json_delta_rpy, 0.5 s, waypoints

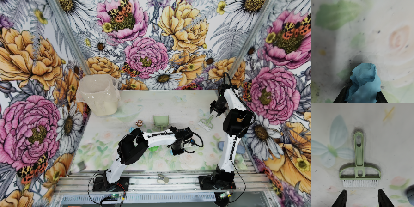R 423 -385 90, -7 7 -100, -71 -70 0, 41. L 184 -95 19, 1 -19 -98, -98 -18 2, 36. Camera -125 56 884, 64 -1 -77, -1 -100 0

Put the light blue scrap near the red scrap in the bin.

{"right": {"grip": 0.45}, "left": {"position": {"x": 2.9, "y": -1.5, "z": 46.1}, "rotation": {"roll": -2.3, "pitch": -1.5, "yaw": 0.0}, "grip": 0.00}}
